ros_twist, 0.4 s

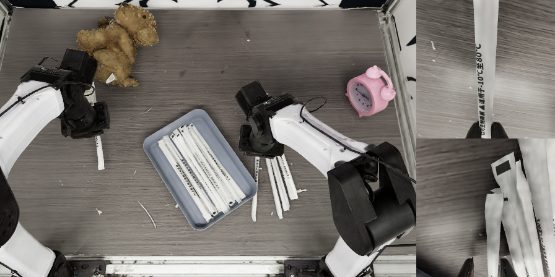R 297 -154 21, -1 1 -100, -12 -99 0, 21. L 332 245 65, -1 1 -100, 21 -98 -1, 7. Camera 52 -29 843, 32 0 -95, 0 -100 0

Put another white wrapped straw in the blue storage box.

right_twist: {linear: {x: 0.000, y: 0.000, z: 0.000}, angular: {x: 0.00, y: -0.01, z: 0.00}}
right_gripper: {position: 0.020}
left_twist: {linear: {x: 0.000, y: 0.000, z: 0.000}, angular: {x: 0.00, y: 0.00, z: 0.00}}
left_gripper: {position: 0.006}
